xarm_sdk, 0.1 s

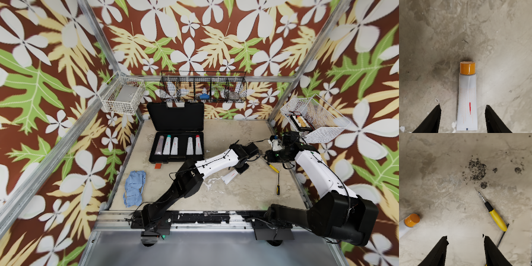R 294 -352 137, 35 2 -94, 0 -100 -2, 43. L 264 -172 87, 18 -24 -95, -81 -58 -1, 56. Camera -45 63 797, 63 0 -78, 0 -100 0
right.set_servo_cartesian([293.8, -352.2, 137.4, -178.7, -20.4, -0.3])
right.set_gripper_position(396)
left.set_servo_cartesian([264.2, -172.1, 86.8, -179.6, -17.7, -54.7])
left.set_gripper_position(506)

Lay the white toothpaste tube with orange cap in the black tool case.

right.set_servo_cartesian([293.6, -352.2, 137.2, -178.7, -20.4, -0.3])
right.set_gripper_position(397)
left.set_servo_cartesian([260.3, -171.2, 83.7, -179.6, -16.6, -54.6])
